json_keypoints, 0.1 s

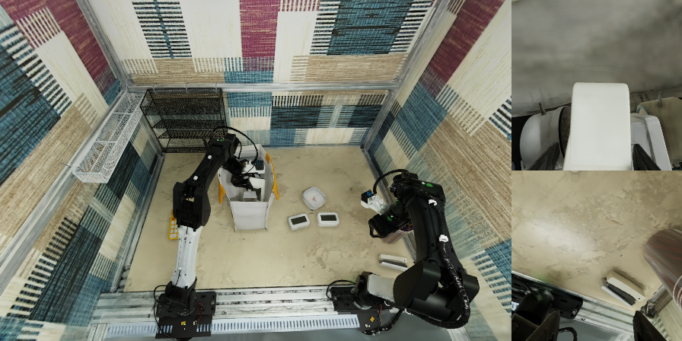R 178 -372 167, 0 0 -100, 43 -90 0, 60. L 429 71 129, -8 -58 -81, -99 15 -1, 57. Camera -117 61 883, 63 -1 -78, -3 -100 -1
{"right": {"points": [178.9, -372.1, 287.0, 161.5, -335.7, 167.1, 195.3, -407.8, 166.8]}, "left": {"points": [438.6, 141.2, 226.0, 390.9, 77.2, 128.5, 467.2, 65.3, 129.6]}}

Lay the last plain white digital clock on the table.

{"right": {"points": [178.9, -372.0, 286.9, 161.1, -335.5, 167.1, 195.3, -407.9, 166.7]}, "left": {"points": [438.1, 137.9, 217.5, 392.6, 76.4, 118.5, 462.5, 66.0, 118.1]}}
